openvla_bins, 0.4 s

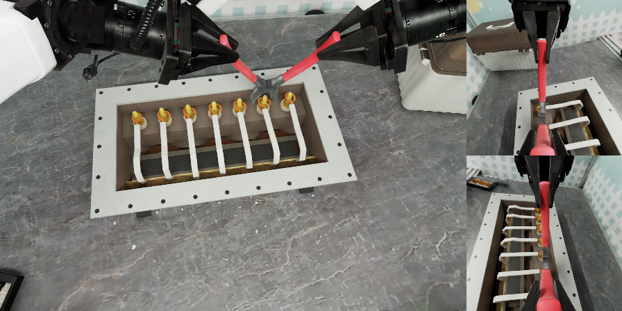R 128 -149 416, -89 16 42, -5 -97 26, 15. L -7 -143 412, 92 6 39, 5 97 -25, 15. Camera 565, 1 -42 -91

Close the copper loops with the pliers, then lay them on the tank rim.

128 131 133 128 128 128 0 128 131 133 128 126 128 0
